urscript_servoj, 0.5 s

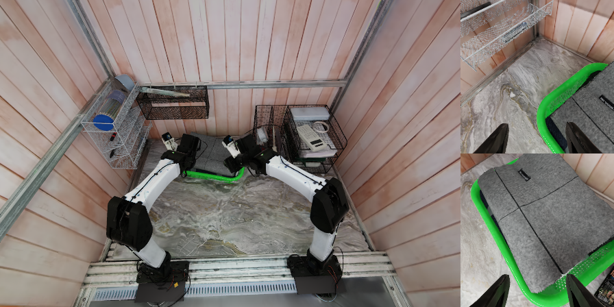R joints 38 105 91 -29 -3 -2, 404 19 203, 54 49 -69, 66 -75 -2, 57. L joints -20 94 81 -41 -46 -43, 423 281 225, 62 54 -57, 64 -77 -3, 56. Camera -128 28 887, 64 -1 -77, -3 -100 -1
servoj([0.6645, 1.8346, 1.5921, -0.5040, -0.0528, -0.0386]) # right
rq_move(91) # right
servoj([-0.3449, 1.6468, 1.4146, -0.7164, -0.7980, -0.7508]) # left
rq_move(94) # left

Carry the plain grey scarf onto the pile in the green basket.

servoj([0.6679, 1.7898, 1.6060, -0.4629, -0.0399, -0.0421]) # right
servoj([-0.3382, 1.6138, 1.4037, -0.6951, -0.8222, -0.7344]) # left
rq_move(90) # left
